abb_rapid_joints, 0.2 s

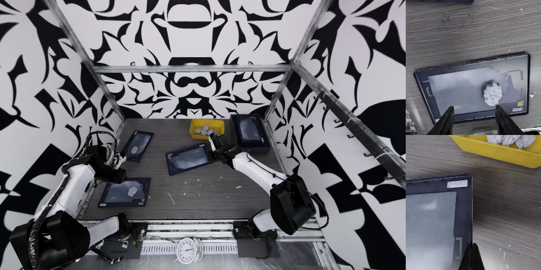R joints 29 88 60 -25 -2 15, 347 -110 117, 48 31 -82, 29 -94 -18, 3. L joints 18 71 53 -62 4 26, 218 363 106, 16 -3 -99, -14 -99 0, 51. Camera -49 -55 801, 62 -1 -78, -1 -100 1
T_ROB_R: MoveAbsJ [28.6,88.1,59.8,-25.3,-2.3,14.9], vmax, fine, tool0;
T_ROB_R: g_MoveTo 2.9;
T_ROB_L: MoveAbsJ [17.7,71.1,53.2,-62.3,4.1,26.4], vmax, fine, tool0;
T_ROB_L: g_MoveTo 50.5;

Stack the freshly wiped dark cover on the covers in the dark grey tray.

T_ROB_R: MoveAbsJ [27.6,87.3,61.0,-23.7,9.6,26.3], vmax, fine, tool0;
T_ROB_R: g_MoveTo 0.0;
T_ROB_L: g_MoveTo 51.7;
